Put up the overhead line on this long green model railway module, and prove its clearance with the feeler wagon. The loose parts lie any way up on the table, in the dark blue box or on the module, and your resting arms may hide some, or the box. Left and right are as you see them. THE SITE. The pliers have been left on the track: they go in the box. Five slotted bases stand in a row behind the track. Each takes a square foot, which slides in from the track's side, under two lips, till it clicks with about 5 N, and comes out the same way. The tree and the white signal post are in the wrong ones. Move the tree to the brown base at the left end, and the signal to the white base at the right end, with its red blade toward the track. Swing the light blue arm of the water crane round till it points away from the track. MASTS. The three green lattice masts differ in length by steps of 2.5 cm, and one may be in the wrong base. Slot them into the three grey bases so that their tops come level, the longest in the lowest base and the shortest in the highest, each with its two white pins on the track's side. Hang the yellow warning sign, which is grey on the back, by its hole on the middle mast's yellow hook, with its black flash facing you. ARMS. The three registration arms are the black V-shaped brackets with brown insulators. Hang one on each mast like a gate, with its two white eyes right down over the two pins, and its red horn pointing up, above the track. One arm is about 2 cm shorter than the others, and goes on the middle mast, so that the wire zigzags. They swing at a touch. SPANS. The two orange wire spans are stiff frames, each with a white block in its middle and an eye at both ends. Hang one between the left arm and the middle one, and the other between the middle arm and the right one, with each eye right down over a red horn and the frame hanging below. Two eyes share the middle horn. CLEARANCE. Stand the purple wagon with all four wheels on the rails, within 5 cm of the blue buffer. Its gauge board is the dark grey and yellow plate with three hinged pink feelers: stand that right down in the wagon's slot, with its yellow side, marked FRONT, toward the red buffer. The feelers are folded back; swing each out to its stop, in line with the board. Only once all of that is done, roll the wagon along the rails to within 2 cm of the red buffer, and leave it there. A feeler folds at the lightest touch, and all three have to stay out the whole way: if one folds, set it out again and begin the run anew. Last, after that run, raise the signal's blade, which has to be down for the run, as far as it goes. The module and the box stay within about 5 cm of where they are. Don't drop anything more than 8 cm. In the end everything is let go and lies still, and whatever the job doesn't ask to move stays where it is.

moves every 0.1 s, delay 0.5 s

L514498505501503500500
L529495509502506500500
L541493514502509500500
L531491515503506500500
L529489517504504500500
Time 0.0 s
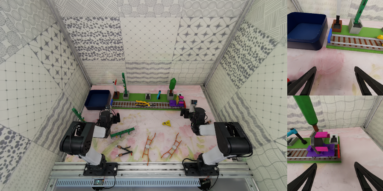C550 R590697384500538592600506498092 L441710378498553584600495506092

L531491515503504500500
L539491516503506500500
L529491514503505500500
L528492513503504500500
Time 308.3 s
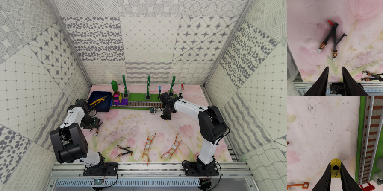C550 R540707369486597520514482597022 L416704344504600505600496508033

R476463536523519522490
R476462536524519523490
R477459537525519523490
R478461537525520523490
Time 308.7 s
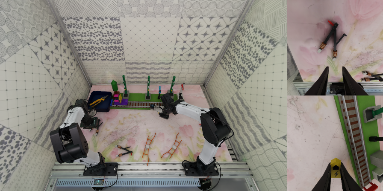C550 R536705376475589538536472589022 L416704344504600505600496508033

R478462537525520523490
R478464536524520523490
R480469534523520523490
R483471532522520523490
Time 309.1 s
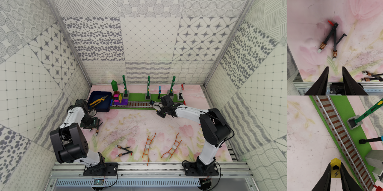C550 R532703383470579554554467578022 L416704344504600505600496508033

R484470531522520523490
R485469530522520523490
R486468528522519522490
R487466527522518522490
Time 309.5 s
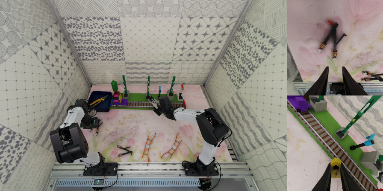C550 R527699391469563571570465562022 L416704344504600505600496508033

R487462528522518523490
R485458530523518524490
R484457530524518524490
R485460528524518524490
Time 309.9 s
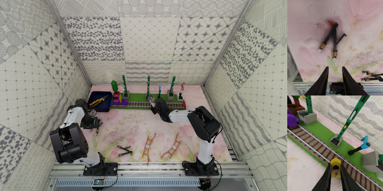C550 R523699397473549583583468545022 L416704344504600505600496508033

R487464526524518524490
R489468523523519525490
R491470520523519526490
R495470519520516523490
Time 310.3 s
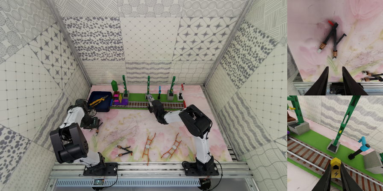C550 R521700402480537591591472531022 L416704344504600505600496508033

R500469518516512519490
R503469517513509516490
R503470515511507514490
R502475513510505512490
